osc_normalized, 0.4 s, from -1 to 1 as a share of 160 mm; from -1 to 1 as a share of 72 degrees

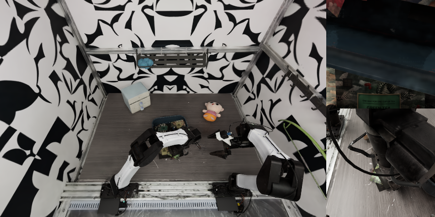R 183 -189 185, 7 91 -40, 100 -8 0, 86. L 242 -11 23, 22 22 -95, 36 -92 -13, 78. Camera -124 71 883, 63 -1 -78, -1 -100 0

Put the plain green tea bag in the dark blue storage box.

[0.000, 0.000, 0.000, 0.000, 0.000, 0.000, -1.00, 0.000, 0.003, -0.002, -0.003, 0.004, 0.000, -0.65]
